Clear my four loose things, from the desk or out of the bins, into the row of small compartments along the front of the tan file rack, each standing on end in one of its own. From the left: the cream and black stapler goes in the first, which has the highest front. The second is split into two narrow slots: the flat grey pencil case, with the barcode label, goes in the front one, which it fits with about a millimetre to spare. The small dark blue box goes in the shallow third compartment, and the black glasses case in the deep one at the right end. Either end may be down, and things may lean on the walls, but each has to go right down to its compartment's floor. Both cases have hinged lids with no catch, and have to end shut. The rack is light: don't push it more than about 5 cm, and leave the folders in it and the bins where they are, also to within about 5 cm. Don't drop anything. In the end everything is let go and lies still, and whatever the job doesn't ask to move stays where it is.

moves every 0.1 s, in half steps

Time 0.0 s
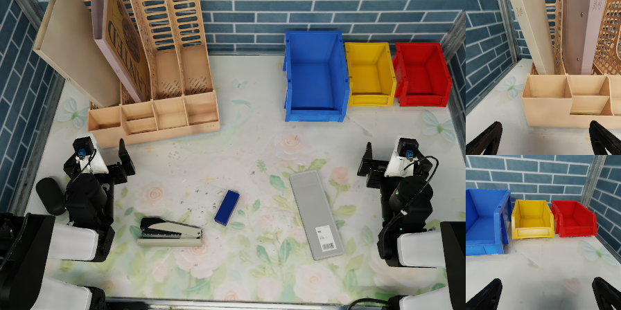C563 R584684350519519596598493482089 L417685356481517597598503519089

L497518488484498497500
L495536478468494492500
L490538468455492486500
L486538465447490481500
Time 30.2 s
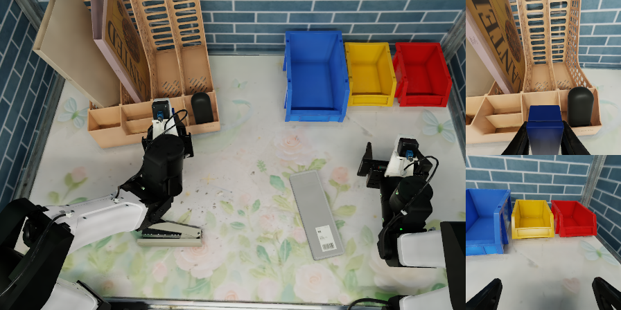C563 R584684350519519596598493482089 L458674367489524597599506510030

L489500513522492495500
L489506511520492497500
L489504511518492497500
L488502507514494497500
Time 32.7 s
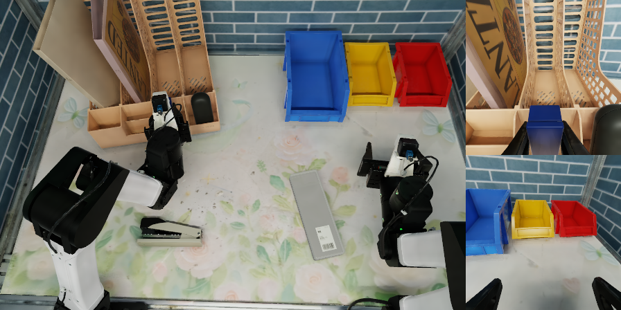C563 R584684350519519596598493482089 L453687384485515598599503515030

L510504509506504496500
L508504508506504498500
L508504506
L506506504502502498500
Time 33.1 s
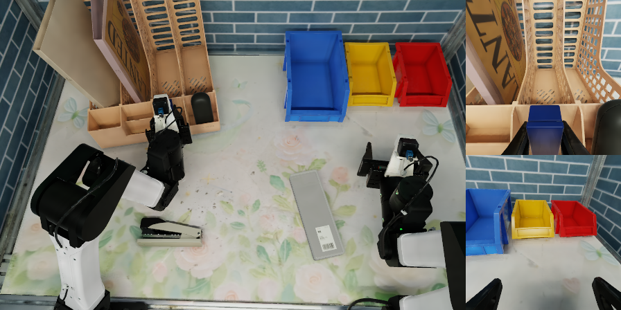C563 R584684350519519596598493482089 L453689384485514598599503515030

L506506504
L504508502
L504508502
L506508502
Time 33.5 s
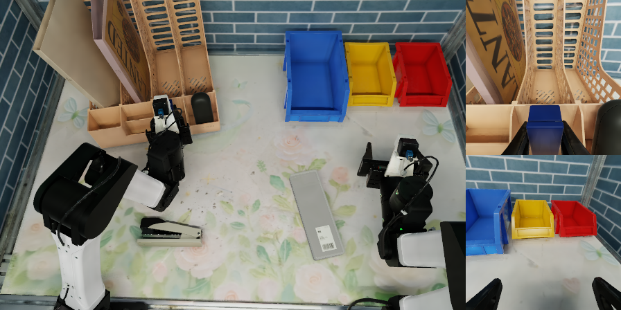C563 R584684350519519596598493482089 L453689384485513598599502515030

L506508502
L506508502
L506508502
L506508502
L504508502
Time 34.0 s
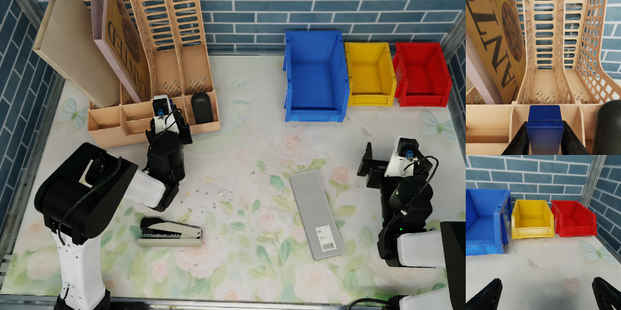C563 R584684350519519596598493482089 L453689384485512598599502515030

L504508502
L504508502
L504508502
L504508502
L502508502
L502508500
L502508500
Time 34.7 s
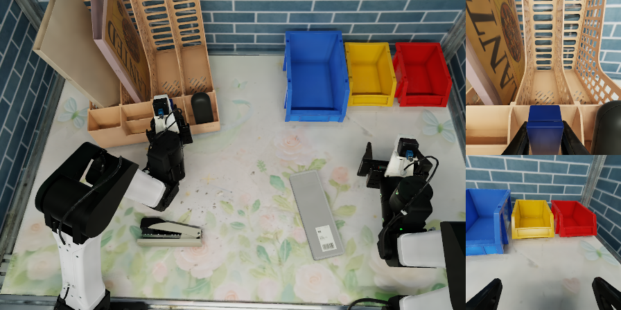C563 R584684350519519596598493482089 L454689384485512598599502515030

L502508498
L502508498
L500506498
L500506498
L500508498496500502529
L500506498496500502529
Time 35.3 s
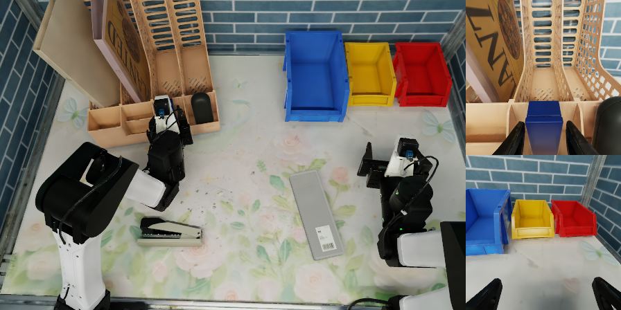C563 R584684350519519596598493482089 L454692384486515598599503514049

L500498500500498500517
L498480502508498498500
L498474502510498497500
L500474502510498497500
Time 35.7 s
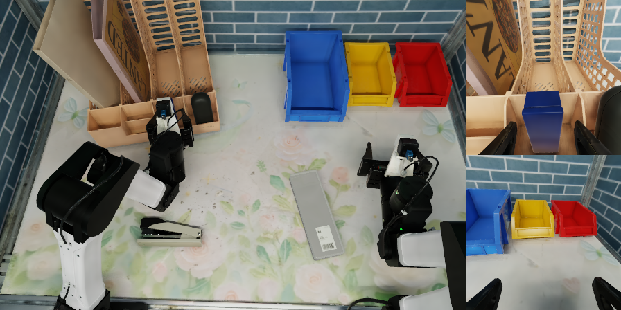C563 R584684350519519596598493482089 L454694384486517598599505513058

L500470492510496496500
L501466482510494496500
L498478468502494498500
L498486454496494498500
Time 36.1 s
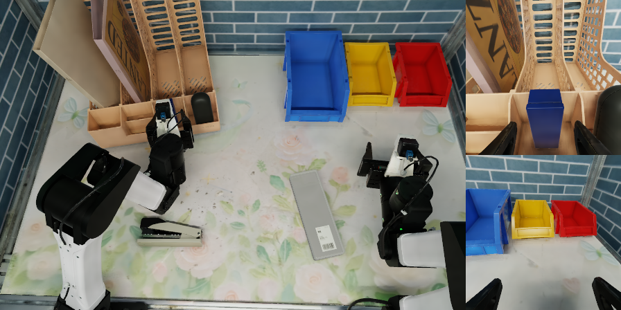C563 R584684350519519596598493482089 L454693382485516598599504515058

L499494438482494499500
L496508424466494502500
L494502412456492498500
L489498404450488497500
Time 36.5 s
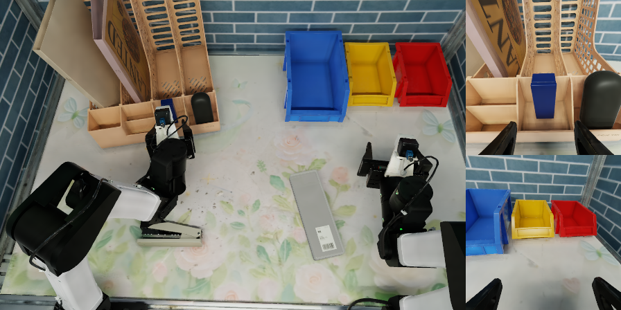C563 R584684350519519596598493482089 L456689371485528595599503514058

L484508423456488498500
L477516437460478492500
L476518451465468486500
L479506449467460478500
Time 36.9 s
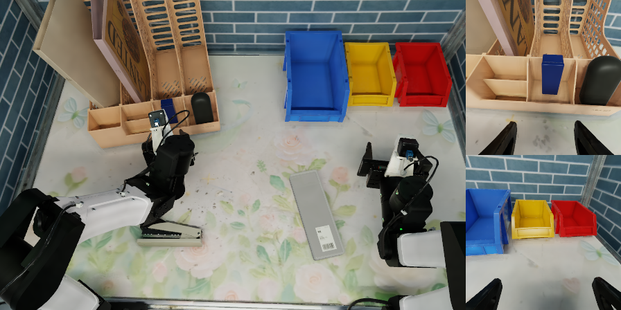C563 R584684350519519596598493482089 L455689363481545587597499522058

L483488443469458472500
L477488433468456470500
L472494425467456472500
L468504414463458474500
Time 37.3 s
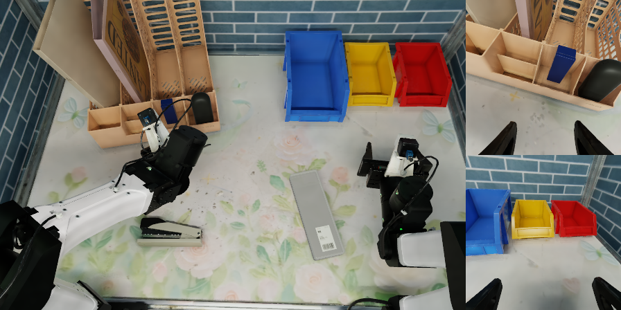C563 R584684350519519596598493482089 L455686357475560576590486541058

L469506409463458474500
L469506405463460472513
L471504403465460472513
L469504401463460472519
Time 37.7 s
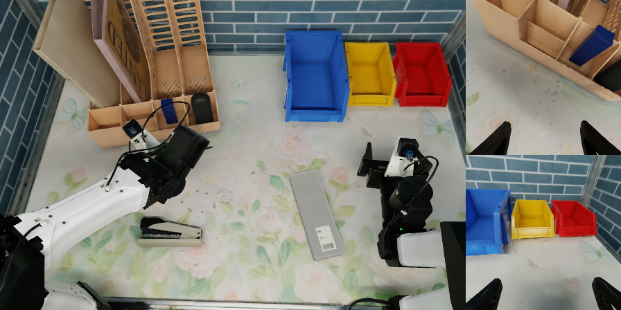C563 R584684350519519596598493482089 L453688348473573562580481557070

L471504401463460472513
L471506399463460472513
L471510397463460472506
L471510399463462472500
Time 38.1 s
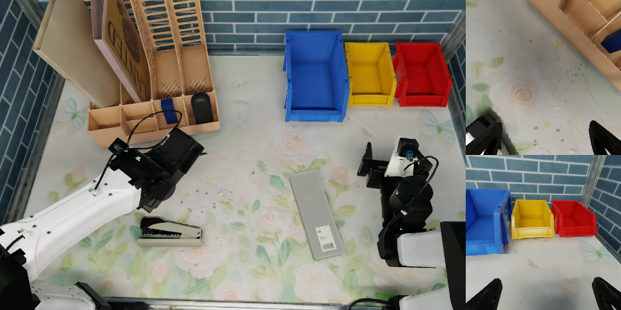C563 R584684350519519596598493482089 L452689336476586546565479573088

L471510399463462472500
L467512404461462474500
L467518402459464476500
L469522403459466476500
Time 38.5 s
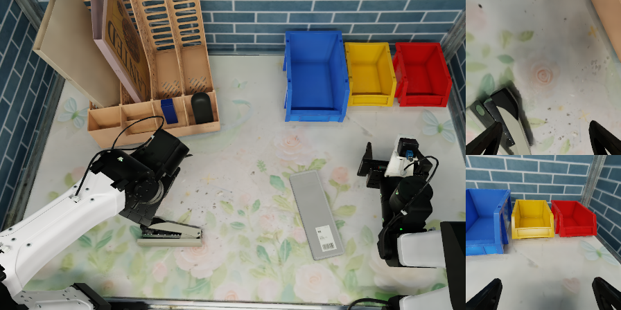C563 R584684350519519596598493482089 L450690324486595528545481587088

L471524405459466476500
L476516425467476484500
L480514431467476484500
L483514435467478486500
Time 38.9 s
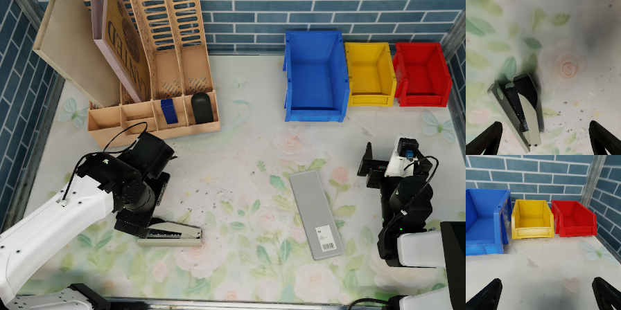C563 R584684350519519596598493482089 L448693317496599514531488594088

L479514437469480488500
L481514439469480488500
L485512443469480486500
L485512447469480486500
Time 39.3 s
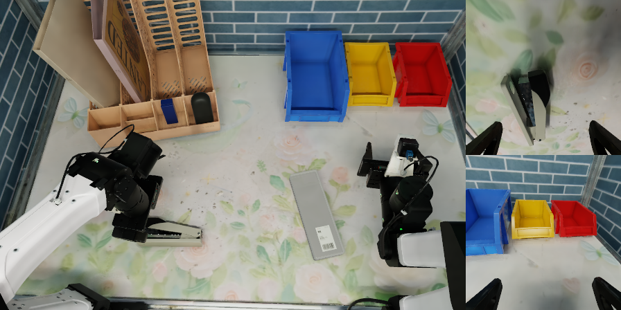C563 R584684350519519596598493482089 L447695314504600505521495598088

L487510449471484489500
L486512455471484489500
L486514461471482487500
L482516465471482489500
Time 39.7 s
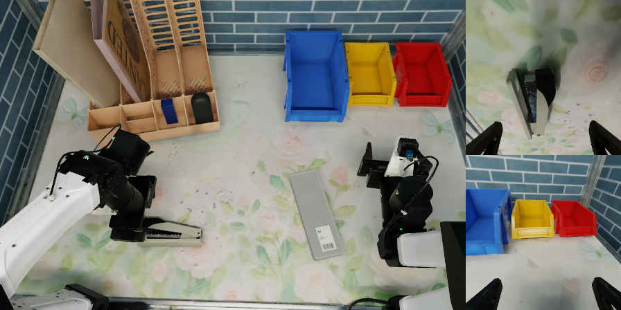C563 R584684350519519596598493482089 L446696313512599499511500599088

L486514465476488495500
L492508464480496499500
L494506464482498501500
L492506464484498503500
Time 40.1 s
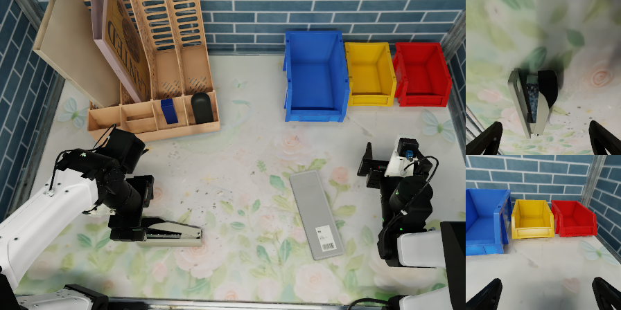C563 R584684350519519596598493482089 L446696313515599496508503600088

L490504464484498503500
L488504467484498503500
L490504468486500503500
L491502474488500503500
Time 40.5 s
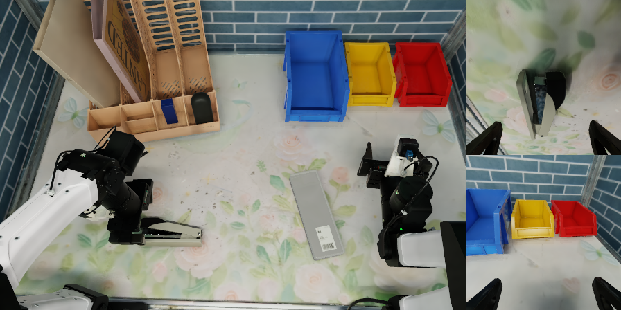C563 R584684350519519596598493482089 L446697310515599493508506599088

L493502482492500502500
L496500492
hold
hold
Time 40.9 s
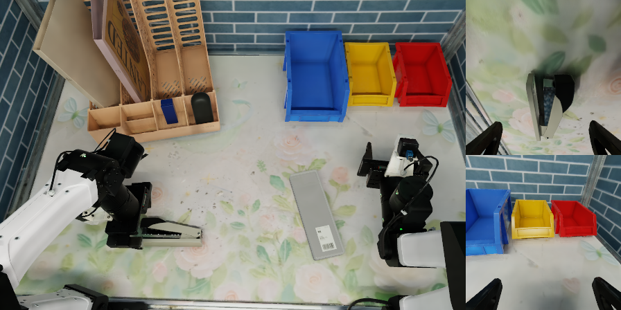C563 R584684350519519596598493482089 L445697308514598489508510599088

hold
hold
L519518513506498498500
L533530520508494498500
L537534524510494497500
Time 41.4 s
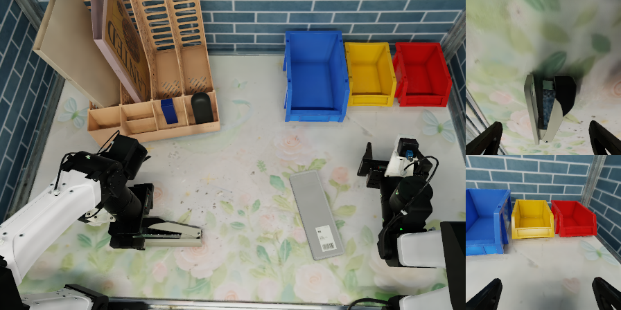C563 R584684350519519596598493482089 L446700308513598489507511599088

L531536522510496496500
L519534519510496496500
L513534513508498498500
L511528511506498498500
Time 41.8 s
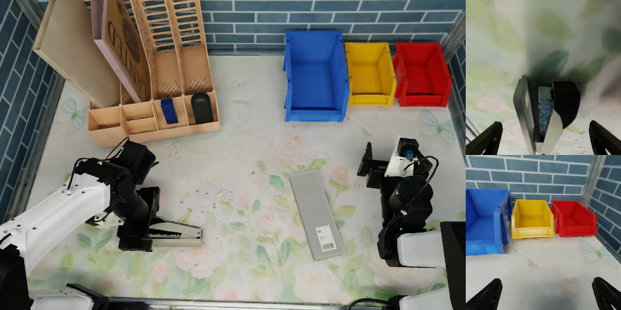C563 R584684350519519596598493482089 L448705308514598490505510599088

L510522509
L508520508504500498500
L508518506502500500500
L508518506
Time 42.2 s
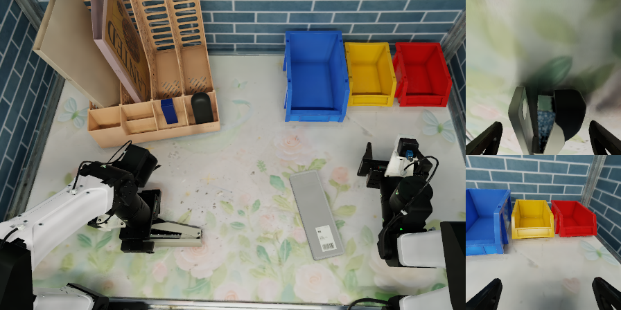C563 R584684350519519596598493482089 L448708308514598489505510599088

L506518504502498500500
L506514504
L506508506
L508504508
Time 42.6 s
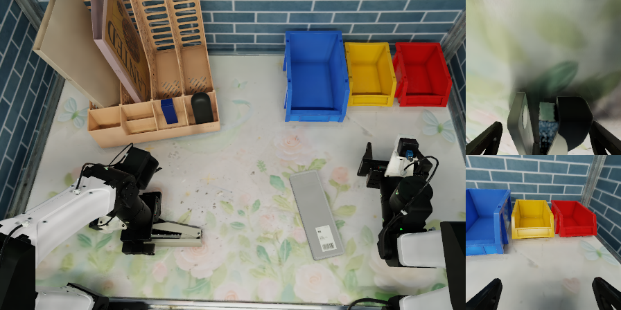C563 R584684350519519596598493482089 L448710307513598489504511599088

L508502508
L506502508
L506502506
L504502506
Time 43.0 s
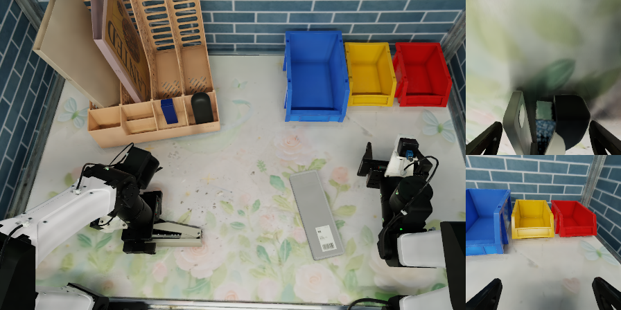C563 R584684350519519596598493482089 L449710308514598490504510599088

L504502504
hold
hold
hold
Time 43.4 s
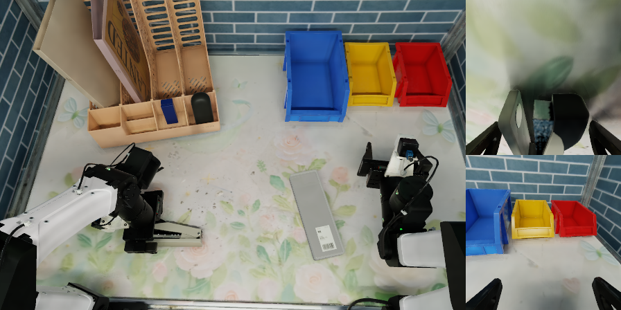C563 R584684350519519596598493482089 L449711308514599490504509599088

hold
L500498500500500500491
L500498498500500500491
L500498500500500500482
L500500500500502500482
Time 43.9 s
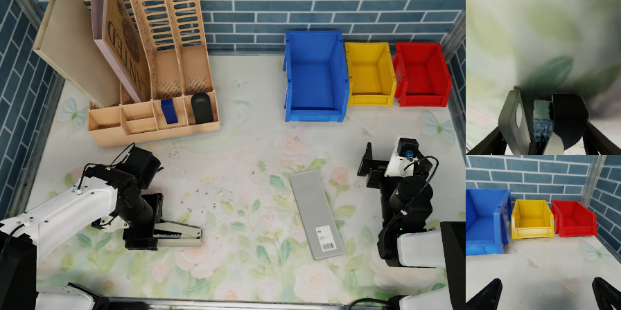C563 R584684350519519596598493482089 L449711308514599490504509599074

L500500500500502500482
L500498500500502500482
L500498498500502500482
L500500500500500500482
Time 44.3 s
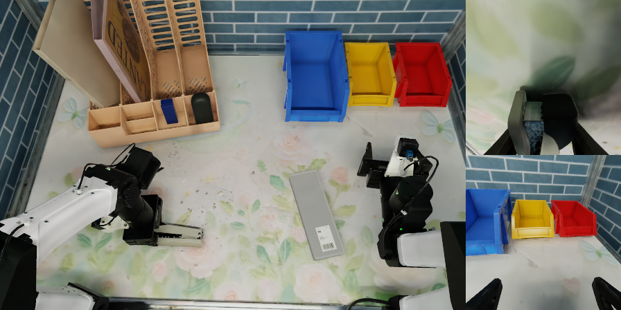C563 R584684350519519596598493482089 L449711308514598490504510599052

L500500502500502500482
L500500500500502500491
L500500502500500500491
L500500502500500500491
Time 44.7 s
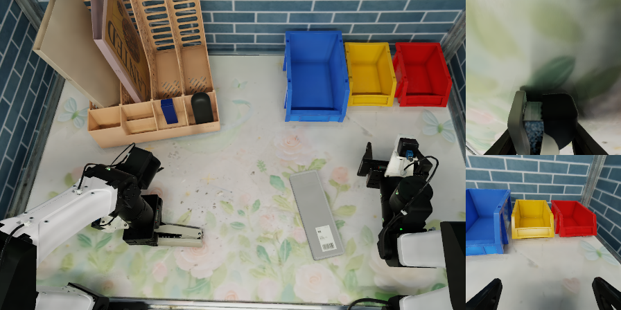C563 R584684350519519596598493482089 L449711308514598490504510599052

hold
L486474503507510512490
L474448503513518525490
L467420518522528535490
L466402534528532539490
L467394556530532537490
